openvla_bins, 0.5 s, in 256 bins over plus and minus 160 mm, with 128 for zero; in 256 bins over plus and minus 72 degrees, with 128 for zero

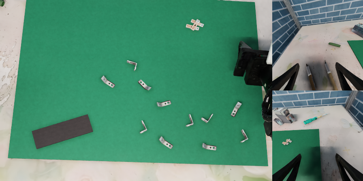R 270 -88 903, -1 -64 77, 99 7 7, 89. L -384 -106 829, -16 -72 67, 98 -1 22, 88. Camera 854, 7 -32 -94

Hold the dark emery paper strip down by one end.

31 137 99 96 133 88 174 185 175 108 116 181 145 153
